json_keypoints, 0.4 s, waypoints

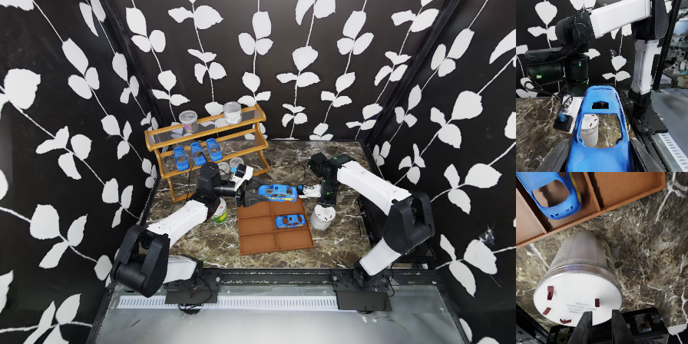R 259 -198 129, 2 -14 -99, 97 -25 6, 18. L 215 49 284, -10 -100 1, -99 10 2, 50. Camera -158 75 873, 61 0 -79, 1 -100 1
{"right": {"points": [256.8, -182.0, 247.4, 240.9, -193.7, 127.5, 277.7, -203.2, 129.6]}, "left": {"points": [226.6, 168.2, 283.0, 180.1, 52.2, 284.4, 249.6, 45.4, 282.8]}}

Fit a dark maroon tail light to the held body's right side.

{"right": {"points": [254.8, -182.5, 245.8, 237.0, -196.5, 126.4, 273.7, -205.7, 128.0]}, "left": {"points": [226.6, 168.2, 283.0, 201.4, 50.1, 283.9, 228.3, 47.5, 283.3]}}
